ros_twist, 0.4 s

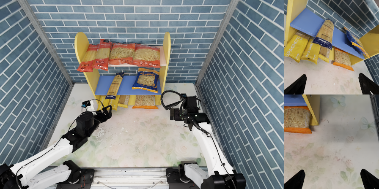R 299 -296 199, 62 0 -79, 0 -100 0, 92. L 317 155 214, 91 -27 -30, -4 -81 59, 91. Camera -123 -65 881, 64 -1 -77, -1 -100 0

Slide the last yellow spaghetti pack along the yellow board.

right_twist: {linear: {x: 0.000, y: 0.000, z: 0.000}, angular: {x: 0.00, y: 0.00, z: 0.00}}
right_gripper: {position: 0.092}
left_twist: {linear: {x: -0.029, y: 0.099, z: 0.093}, angular: {x: 0.14, y: -0.28, z: -0.05}}
left_gripper: {position: 0.092}
